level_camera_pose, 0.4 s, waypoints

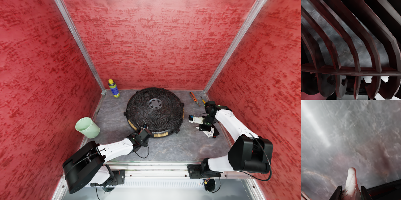R 383 692 298, -1 100 -1, 45 1 89, 20. L -46 781 253, 15 87 47, 95 0 -30, 27. Camera 797, 1 77 63, 100 -1 0
R596673325499600499545501589020 L489695313515587547595500470027

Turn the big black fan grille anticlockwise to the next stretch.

R596673325500600500544501590000 L487694313516588545594501465050
